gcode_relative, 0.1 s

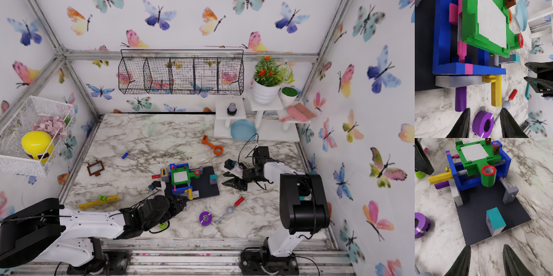R 298 -161 90, 14 80 -58, 98 -17 0, 37. L 201 20 87, 61 -55 -56, 14 -63 77, 37. Camera -125 -75 881, 63 -1 -77, 0 -100 1

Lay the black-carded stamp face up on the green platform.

T1 G91 G1 X0.0 Y0.0 Z0.0 A0.0 B0.0 C0.0 S36.9
T2 G91 G1 X-9.3 Y10.1 Z23.3 A0.2 B0.0 C0.2 S56.7
